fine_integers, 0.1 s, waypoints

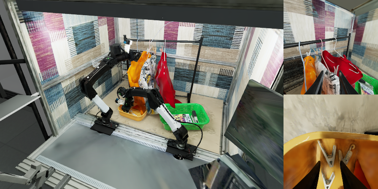R 192 219 29, 17 24 -96, 99 -3 17, 45. L 300 159 525, 85 -52 4, -52 -85 0, 34. Camera -884 -374 969, 78 33 -53, 39 -92 0
19235,21924,2950,-21785,-21476,-4487,4497,29959,15883,52547,18758,-5219,19414,3395

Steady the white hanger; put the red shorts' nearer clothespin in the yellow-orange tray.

19255,21806,2957,-21869,-21474,-4381,4524,29919,15875,52526,18728,-5271,19441,3470
